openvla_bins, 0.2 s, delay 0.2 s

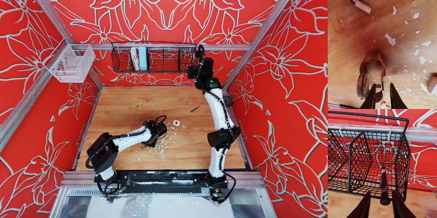R 176 -256 740, -15 -59 79, 99 -13 9, 35. L -118 231 810, -26 45 86, 90 43 5, 25. Camera 850, 1 -51 -86

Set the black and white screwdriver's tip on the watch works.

128 127 131 128 128 128 94 128 129 129 128 128 128 64
